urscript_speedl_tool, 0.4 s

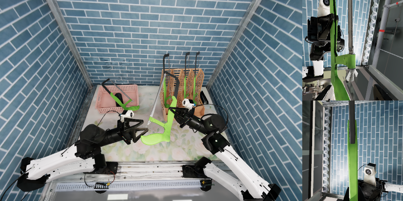R 118 474 329, -89 -21 41, -22 98 3, 8. L -10 460 233, 93 -32 19, -34 -93 12, 56. Camera 882, 4 78 63, 100 -5 0

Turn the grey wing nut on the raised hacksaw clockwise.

speedl(in_tool([0.003, 0.031, 0.001, 0.32, 0.01, 0.04]), a=5) # right
rq_move(255) # right
speedl(in_tool([0.000, -0.004, 0.047, -0.29, 0.00, -0.15]), a=5) # left
rq_move(146) # left
